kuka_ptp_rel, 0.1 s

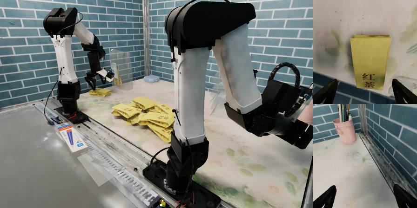R joints -32 86 22 42 -15 0, 347 -468 96, 89 -26 -37, -31 -95 -10, 92. L joints 34 93 59 -50 1 104, 245 465 57, 10 5 -99, -94 -33 -11, 90. Camera -292 -502 377, 67 63 -39, 68 -73 0

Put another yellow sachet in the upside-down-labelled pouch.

L: PTP_REL {A1 -0.08, A2 0.88, A3 0.15, A4 0.17, A5 -0.06, A6 0.05}
L: GRIP(90.3)
